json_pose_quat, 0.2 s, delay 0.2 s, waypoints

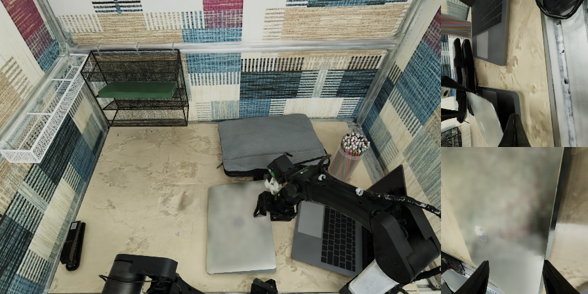R 251 -86 78, 0 42 -91, -4 -91 -42, 57. L 58 -85 52, 67 -46 -58, -60 12 -79, 0. Camera -124 40 876, 64 1 -77, -1 -100 -3
{"right": {"position": [0.251, -0.086, 0.078], "rotation": [0.214, -0.977, 0.019, 0.006], "gripper": 0.057}, "left": {"position": [0.058, -0.085, 0.052], "rotation": [0.163, -0.509, 0.729, -0.427], "gripper": 0.000}}

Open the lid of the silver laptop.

{"right": {"position": [0.249, -0.081, 0.105], "rotation": [0.253, -0.967, 0.022, 0.005], "gripper": 0.056}, "left": {"position": [0.059, -0.085, 0.052], "rotation": [0.162, -0.510, 0.729, -0.427]}}
